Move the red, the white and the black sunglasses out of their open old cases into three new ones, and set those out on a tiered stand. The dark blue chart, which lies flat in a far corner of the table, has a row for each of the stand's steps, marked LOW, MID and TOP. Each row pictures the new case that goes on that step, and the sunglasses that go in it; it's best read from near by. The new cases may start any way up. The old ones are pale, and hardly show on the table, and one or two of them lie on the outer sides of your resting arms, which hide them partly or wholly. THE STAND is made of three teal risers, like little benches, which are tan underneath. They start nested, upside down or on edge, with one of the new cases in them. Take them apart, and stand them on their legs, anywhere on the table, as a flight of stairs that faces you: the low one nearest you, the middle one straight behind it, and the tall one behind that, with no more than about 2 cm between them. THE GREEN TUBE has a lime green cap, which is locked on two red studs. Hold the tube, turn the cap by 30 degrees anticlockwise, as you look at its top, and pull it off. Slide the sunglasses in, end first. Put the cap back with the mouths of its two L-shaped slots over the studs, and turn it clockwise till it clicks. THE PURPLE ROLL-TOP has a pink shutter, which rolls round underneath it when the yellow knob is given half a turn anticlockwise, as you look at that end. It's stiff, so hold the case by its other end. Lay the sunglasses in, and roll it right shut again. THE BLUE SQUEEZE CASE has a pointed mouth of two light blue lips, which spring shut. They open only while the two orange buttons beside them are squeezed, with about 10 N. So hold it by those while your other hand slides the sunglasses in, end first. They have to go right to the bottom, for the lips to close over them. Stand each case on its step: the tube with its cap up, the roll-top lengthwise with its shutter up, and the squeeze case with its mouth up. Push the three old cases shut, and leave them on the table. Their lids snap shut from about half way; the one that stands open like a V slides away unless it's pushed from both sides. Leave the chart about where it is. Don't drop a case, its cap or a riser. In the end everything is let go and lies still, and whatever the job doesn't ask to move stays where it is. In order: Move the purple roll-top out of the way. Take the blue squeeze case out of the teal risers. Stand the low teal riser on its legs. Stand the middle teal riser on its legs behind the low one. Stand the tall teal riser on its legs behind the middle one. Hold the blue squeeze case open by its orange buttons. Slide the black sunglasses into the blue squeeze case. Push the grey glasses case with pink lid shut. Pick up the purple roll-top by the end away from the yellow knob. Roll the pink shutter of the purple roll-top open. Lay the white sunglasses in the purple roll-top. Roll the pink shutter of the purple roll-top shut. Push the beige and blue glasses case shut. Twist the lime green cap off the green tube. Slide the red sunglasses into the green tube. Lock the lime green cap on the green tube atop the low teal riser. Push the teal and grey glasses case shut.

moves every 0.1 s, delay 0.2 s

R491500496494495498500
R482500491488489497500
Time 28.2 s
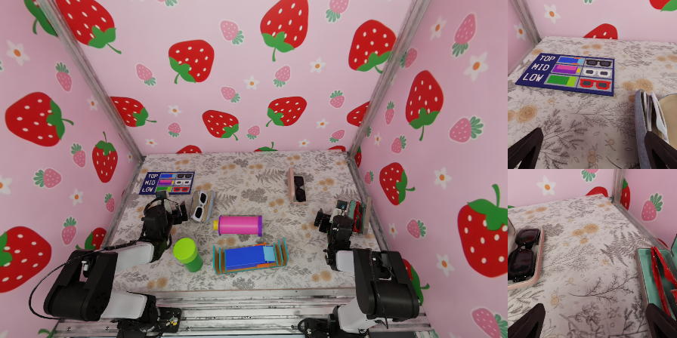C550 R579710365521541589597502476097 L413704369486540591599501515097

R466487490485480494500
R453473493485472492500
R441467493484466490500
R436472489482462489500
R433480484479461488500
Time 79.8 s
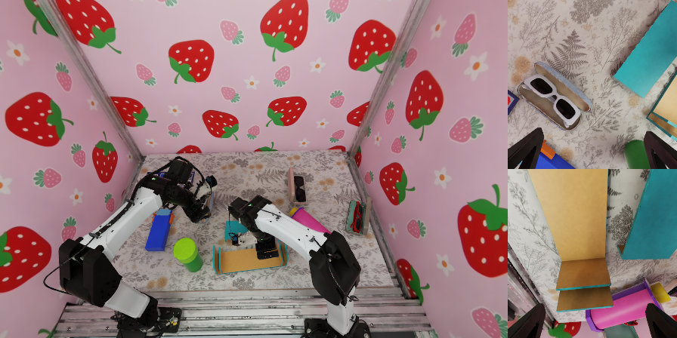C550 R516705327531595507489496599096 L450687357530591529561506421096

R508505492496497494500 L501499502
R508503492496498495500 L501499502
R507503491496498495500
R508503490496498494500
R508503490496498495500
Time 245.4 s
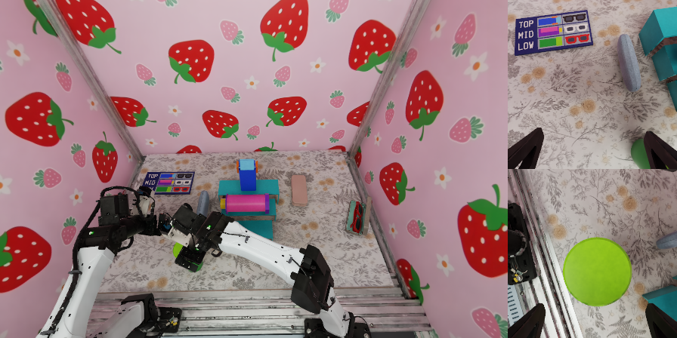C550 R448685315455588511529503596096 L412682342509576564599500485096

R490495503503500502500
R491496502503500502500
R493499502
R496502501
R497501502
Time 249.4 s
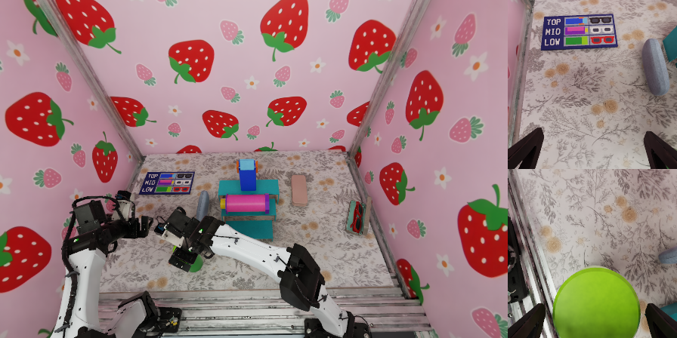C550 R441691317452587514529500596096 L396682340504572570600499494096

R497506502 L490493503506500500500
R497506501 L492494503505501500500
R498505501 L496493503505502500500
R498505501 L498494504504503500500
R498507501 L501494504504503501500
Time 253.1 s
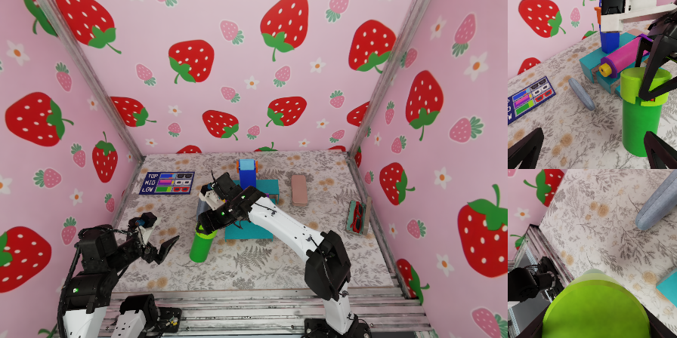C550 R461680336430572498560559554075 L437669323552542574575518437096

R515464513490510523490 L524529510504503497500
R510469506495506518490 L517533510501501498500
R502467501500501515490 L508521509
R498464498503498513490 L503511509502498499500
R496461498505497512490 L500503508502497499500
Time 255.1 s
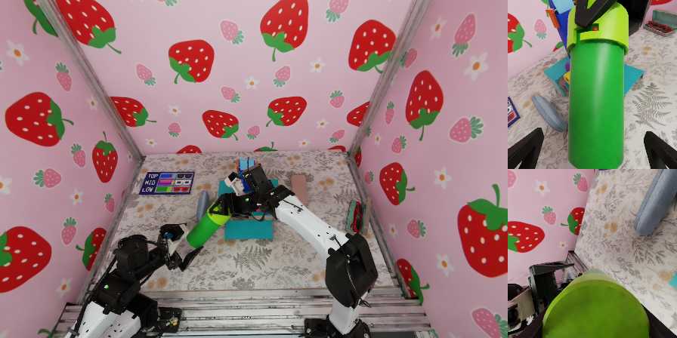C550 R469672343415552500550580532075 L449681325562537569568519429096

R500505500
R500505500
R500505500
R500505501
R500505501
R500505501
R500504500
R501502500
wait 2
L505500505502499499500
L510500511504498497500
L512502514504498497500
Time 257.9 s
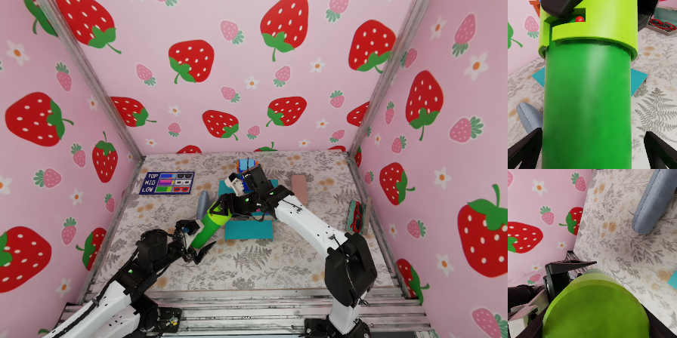C550 R469673343415553500551580532075 L458688332562538569568518429096

L499495504
L499495503
L499495503
L500496502
L500496501
L500497501
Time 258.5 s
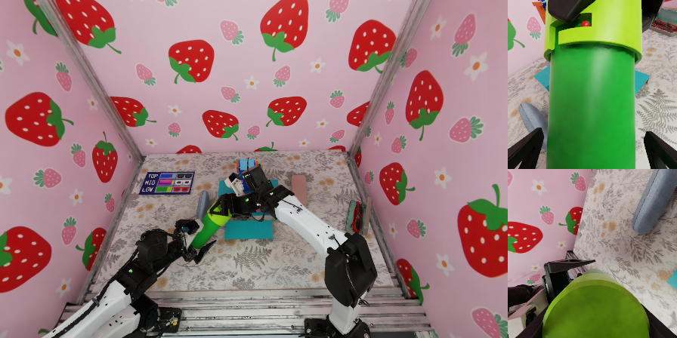C550 R469673343415553500551580532075 L458687333562537569568518429096

L500497501
L501497500
L501497500
L501497500
L500497500
L500498500
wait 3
L500500500500500500460
L500500500500500500460
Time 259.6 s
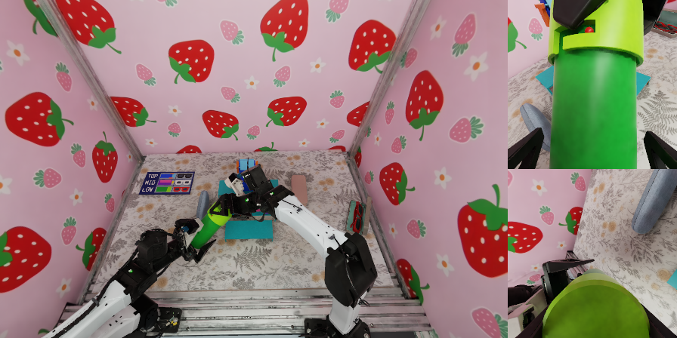C550 R469673343415553500551580532075 L458687333562536570569519430087

L500500500500500500460
L500500500500500500460
L500500500500500500460
L500500500500500500460
hold
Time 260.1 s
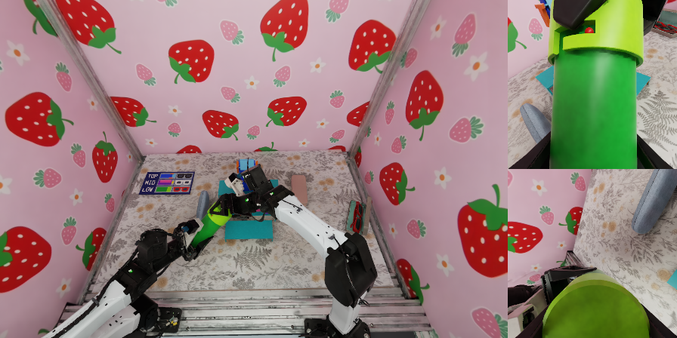C550 R469673343415553500551580532075 L458687333562536570569519430066

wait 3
R500499500504496503490
R499499500508492506490
R499498499513488509490
R499496499516486511490
R499493499518484512490
R498492499520483513490
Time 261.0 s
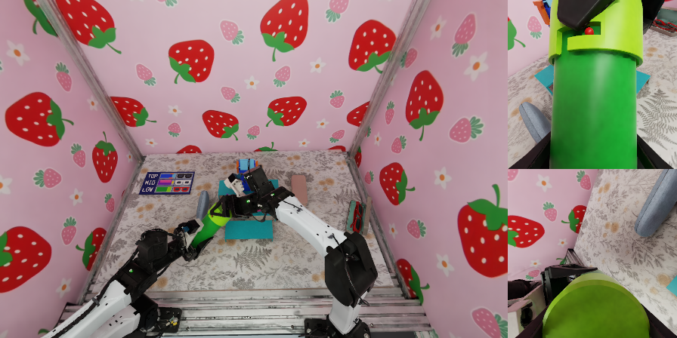C550 R469674343412548497542580542075 L458688333562538569568518429066

R498491498521482514490
R498492499521482514490
R497493499519483513490
R497495499517483513490 L500502500
R500496502509489508490 L499505499
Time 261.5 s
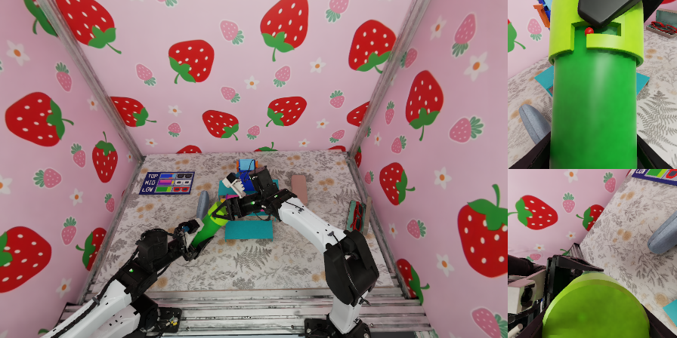C550 R469671342407537491522572565075 L458686333562535570568519430066

R504495504502495504490 L499506499
R505493505497500500490 L499505499
R506492506494502498490 L500504499
R506491506496500499490 L500503499
R506491505499498501490 L499502499
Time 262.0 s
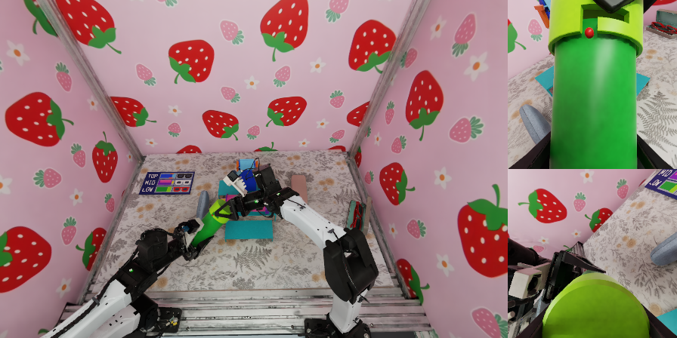C550 R471670344407534489518571568075 L458687333562536570568518429066

R505492504501496503490 L499503499
R504495503502495503490
R505496504499497501490
R506496506497499499490 L501498501
R505499506496500499490 L501498501
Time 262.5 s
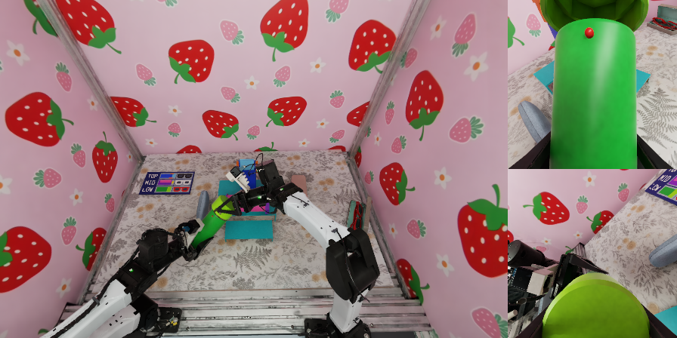C550 R473665345406533488515569570075 L458688333561538569569518429066

R503504504496500499490 L501498501
R501508502496499499490 L501498501
R500508501496499499490 L500498501
R500508502496499499490 L500498501
R500508502496499499490 L500498500
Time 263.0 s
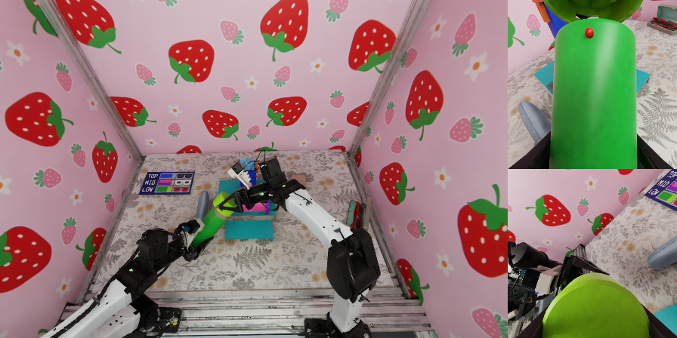C550 R474664346406533489516569570075 L458688333561538569569518429066

R500507502497499499490 L501498500
R500505502
hold
hold
R500498501
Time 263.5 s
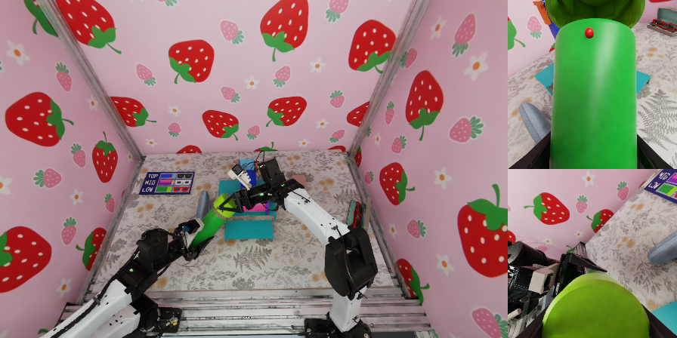C550 R474666346407533487516572568075 L458688333561537570569518430066

hold
hold
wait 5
R512498502500502497490
R524496504500504495490
R544500509504511489490
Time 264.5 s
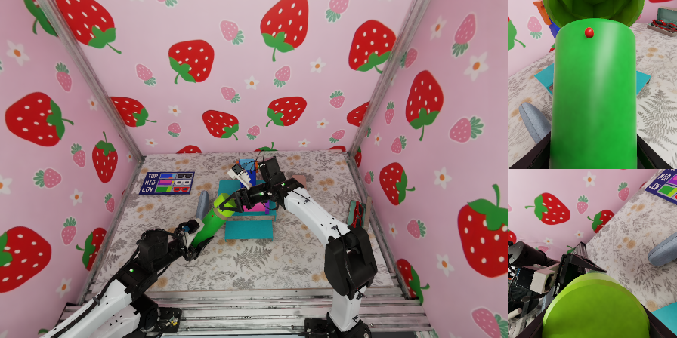C550 R475666347407533487516571568075 L458688333561537570569518430066

R558503510509517484490
R575510504513524476490
R587517498515527470490
R591528494515528465490
R591539495513528463490
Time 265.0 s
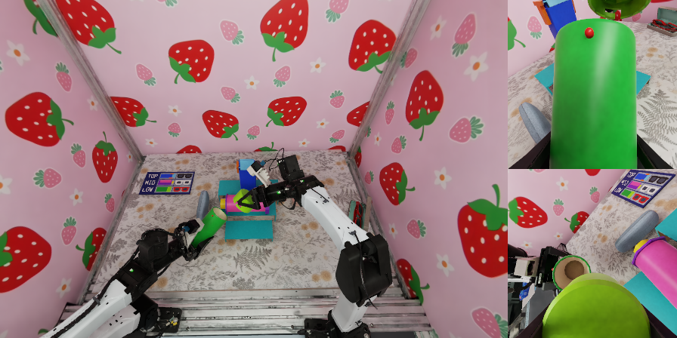C550 R500668351416552514547557567075 L458688333561537570569518430066

R585549493509526462490
R581552493507525463490
R575555495506522465490
R572555497507520467490
R560556501507517472490
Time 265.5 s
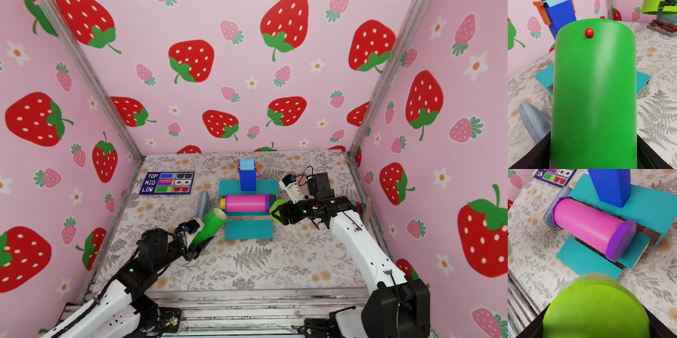C550 R527684348447576537579528554075 L458688333562537569569518429066

R549555504508514477490
R533550505508510484490
R523545506507507489490
R515534509507505492490
R511529509506504494490
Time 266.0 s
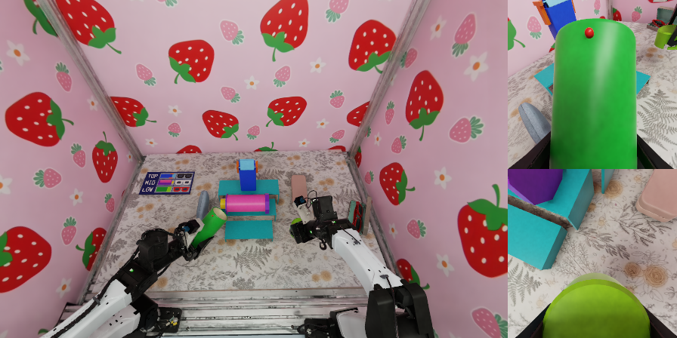C550 R542708344472586542590507543075 L458688333562537569569518429066

R509522507505503496490
R508519505505503496490
R507516504504503497490
R507515502503502497490
R506514502503502497490
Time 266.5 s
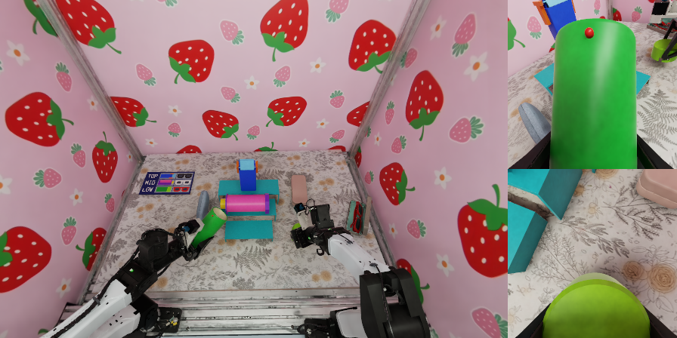C550 R544718345475586544590505543075 L458688333562537569569518429066

R506513502503502497490
R506515499501503497490
R506515497501503497490
R506512497501503497490
R506508498501503497490
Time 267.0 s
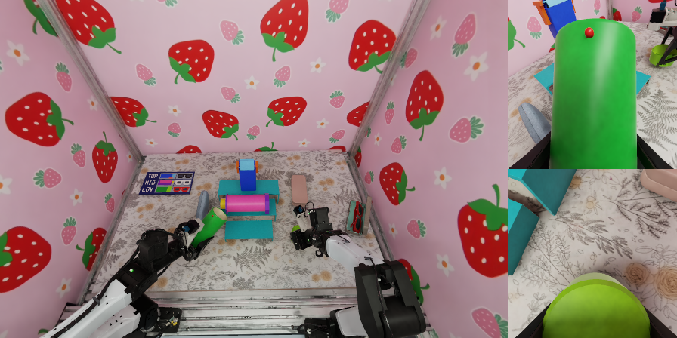C550 R544722346475586544590504543075 L458688333562537569569518429066

R506505500501503497490
R506504499501503497490
R506504499501503497490
R506503499501503497490
R505503499501502497490
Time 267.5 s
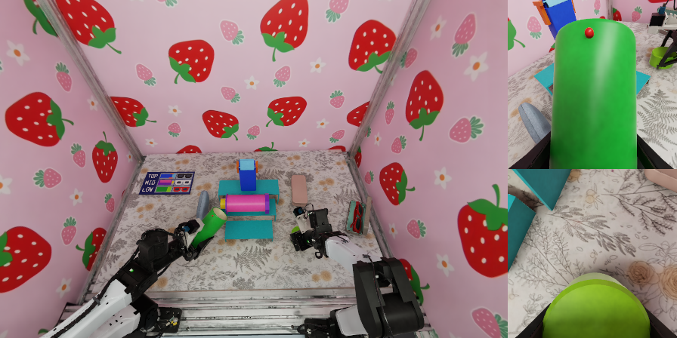C550 R544724345476586545590503542075 L458688333562537569569518429066

R504502498
R502500499
hold
hold
hold
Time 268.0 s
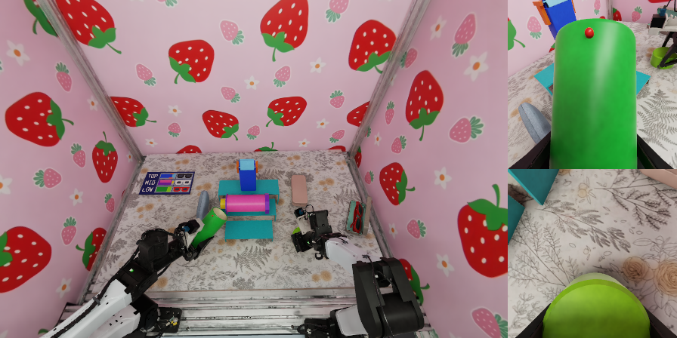C550 R546725345479587545591501541075 L458688333562537569569518429066

hold
hold
hold
hold
hold
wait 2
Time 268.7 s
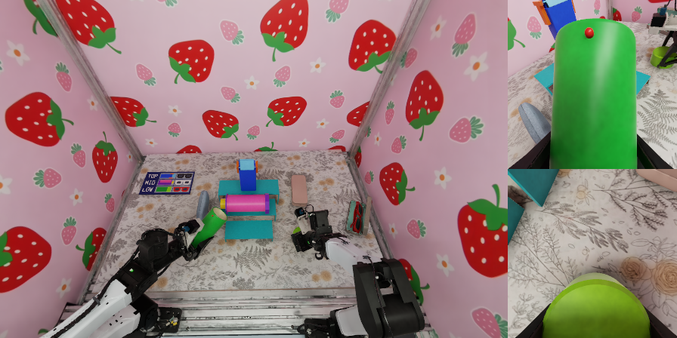C550 R546724345479586546591501541075 L458688333562537569569518429066

R500501500500500501523
R500501500500500501523
R499500500500500501520
hold
R499501498
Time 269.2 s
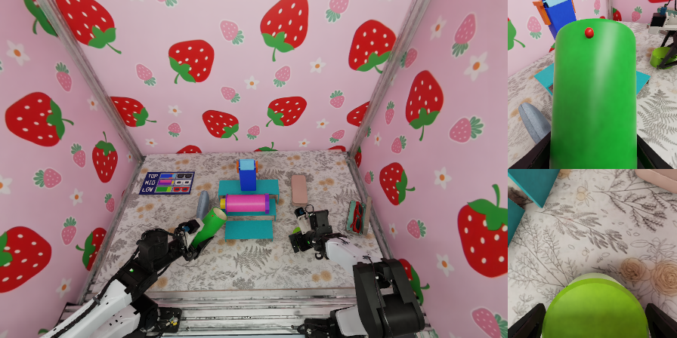C550 R546724346479586546591501541096 L458688333562537569569518429066

R499501498
R499502498
hold
hold
hold
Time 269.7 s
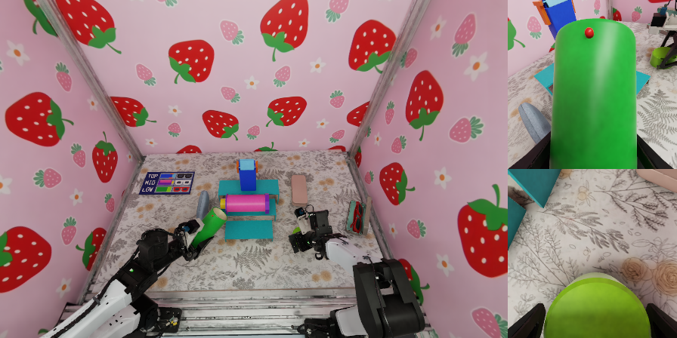C550 R545724345478586546591502541096 L458688333562537569569518429066

R502495494498500499500
R504491488497499499500
R505486484497499499500
R506484483496499499500
R508482480495500499500
R509480477494500498500
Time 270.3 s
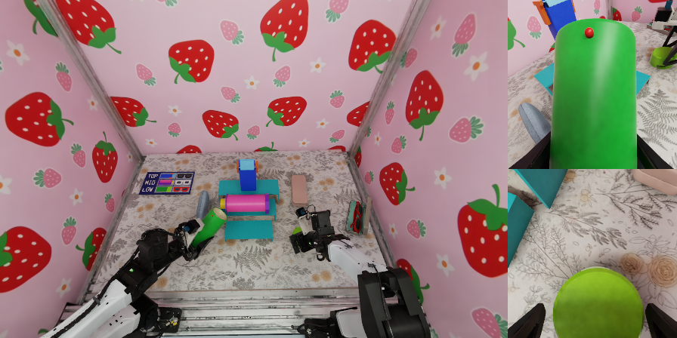C550 R546720343478585547591502541096 L458688333562537569569518429066

R513474481496501497500
R516470486497503496500
R527469495498510492500
R536469502499515488500
R552471511500524483500
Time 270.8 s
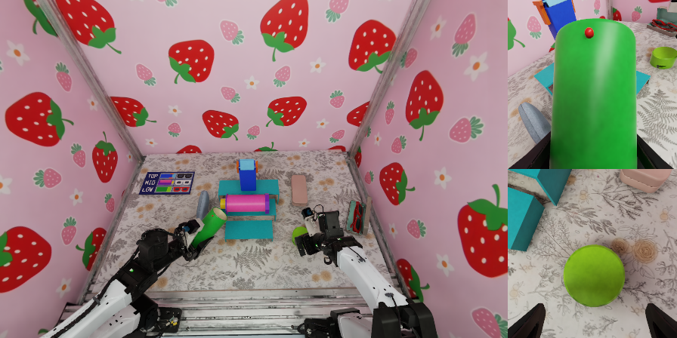C550 R551708338482586548593500536096 L458688333562537569569518429066

R565472517501532480500
R574477520502537478460
R579484521502539477460
R576495518502537478460
R573500519504534479478
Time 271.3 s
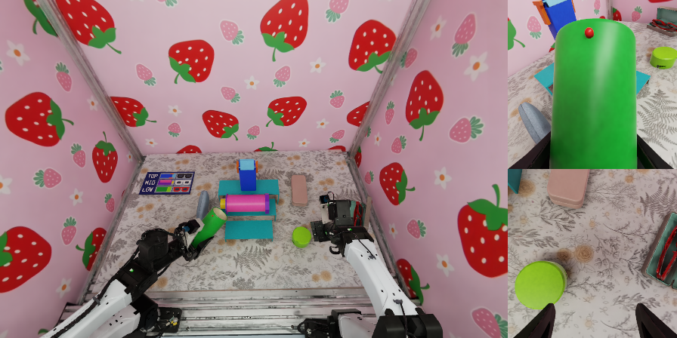C550 R570699346514584552598482504057 L458688333562537569569518429066

R561505518505528482487
R552508519506522485500
R541512517506517488500
R534518514505513490500
R526526507501509493500
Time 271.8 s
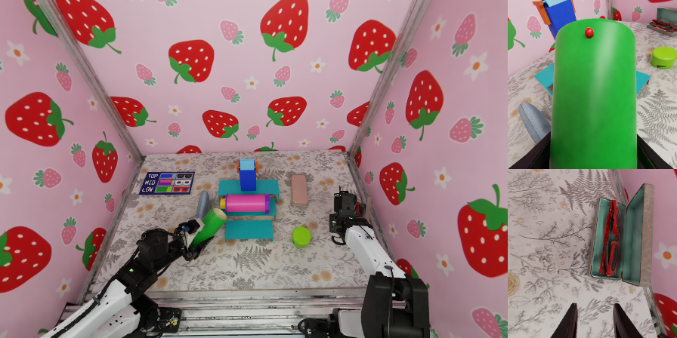C550 R591706352544578544589465472035 L458688333562537569569518429066

R521531501498507494500
R516521500498505495500
R512510501499504495500
R509501502500503495500
R509499501500503495500
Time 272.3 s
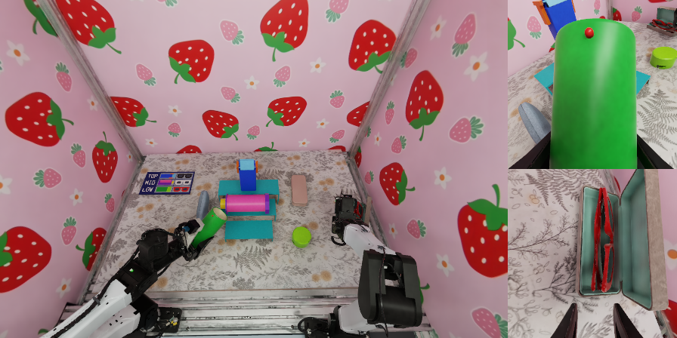C550 R595715353548578541587463468035 L458688333562537569569518429066

R508501499499503496500
R508501498498503496500
R506502498498502497500
R505501498499502498500
R503499500
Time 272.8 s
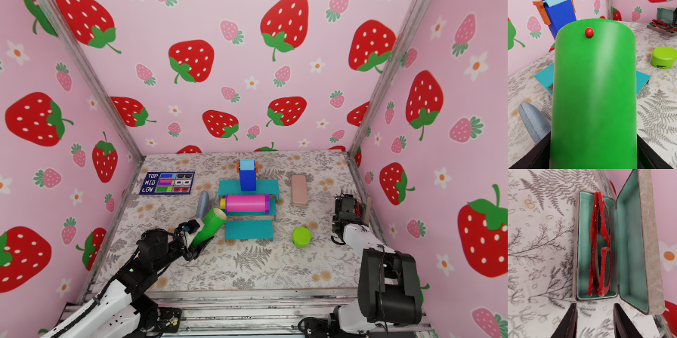C550 R596715353551576541586461467035 L458688333562537569569518429066

R502499500
hold
hold
hold
hold
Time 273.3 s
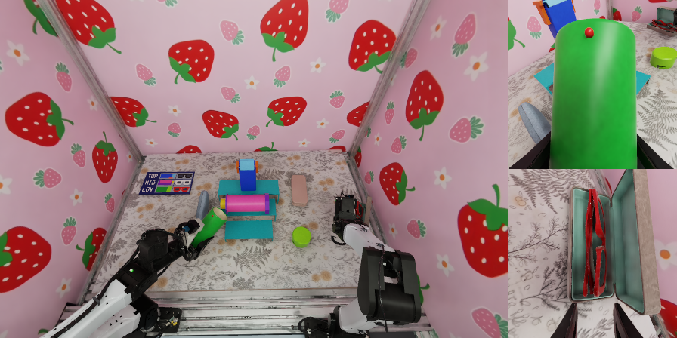C550 R597715353552575540585460465035 L458688333562537569569518429066

R505505507501499500500
R510511513502499500500
R508510512
R506509512
R505506513503497500500
R506508513503498501500
R505510511502498501500
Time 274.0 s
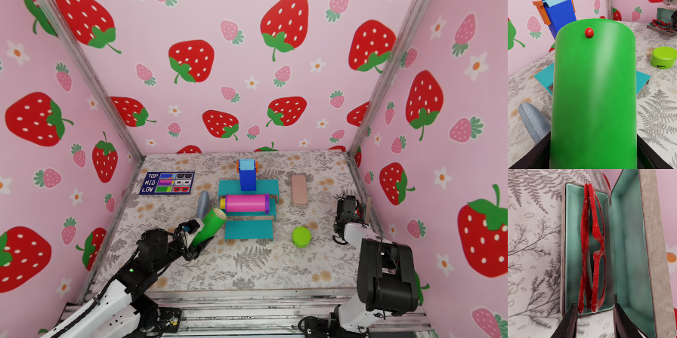C550 R601719355554575539584459464035 L458688333562537569569518429066

R503508511502497501500
R500503510502497501500
R500502509501497501500
R500503508501497502500
R502505508500498502500
